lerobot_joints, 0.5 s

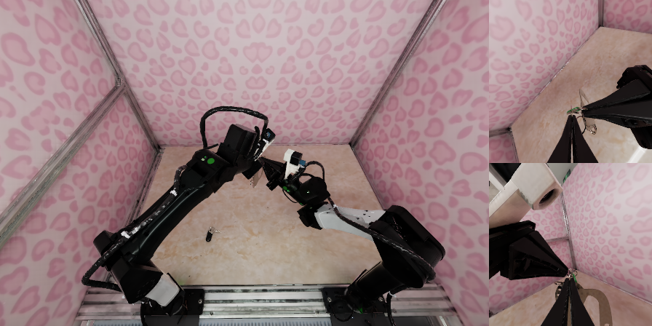R joints 33 96 46 71 -16 18, 366 -2 313, 59 74 33, 81 -56 -19, 2. L joints -40 93 101 -46 -9 19, 370 29 329, 69 -38 -61, -66 -66 -35, 1. Camera -49 60 800, 64 0 -77, -1 -100 -1
{"right_j1.pos": 33.4, "right_j2.pos": 96.2, "right_j3.pos": 45.7, "right_j4.pos": 71.1, "right_j5.pos": -16.4, "right_j6.pos": 17.8, "right_grip.pos": 2, "left_j1.pos": -39.7, "left_j2.pos": 93.2, "left_j3.pos": 101.0, "left_j4.pos": -45.8, "left_j5.pos": -8.6, "left_j6.pos": 19.2, "left_grip.pos": 1}

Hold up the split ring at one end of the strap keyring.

{"right_j1.pos": 32.8, "right_j2.pos": 96.1, "right_j3.pos": 45.5, "right_j4.pos": 71.7, "right_j5.pos": -17.7, "right_j6.pos": 18.1, "right_grip.pos": 0, "left_j1.pos": -39.8, "left_j2.pos": 93.3, "left_j3.pos": 101.1, "left_j4.pos": -45.8, "left_j5.pos": -8.2, "left_j6.pos": 19.3, "left_grip.pos": 0}
